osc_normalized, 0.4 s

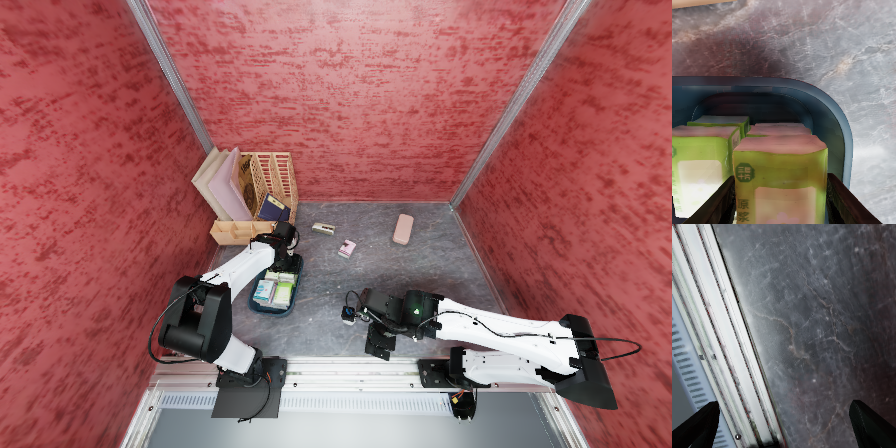R 91 -53 131, 5 23 -97, 97 -25 -1, 89. L 320 229 78, 24 -2 -97, -11 -99 0, 58. Camera -50 58 797, 63 -1 -77, 0 -100 1

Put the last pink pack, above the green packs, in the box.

[0.000, 0.000, 0.000, 0.000, 0.000, 0.000, -1.00, 0.062, -0.104, 0.309, 0.006, -0.001, -0.036, -0.58]
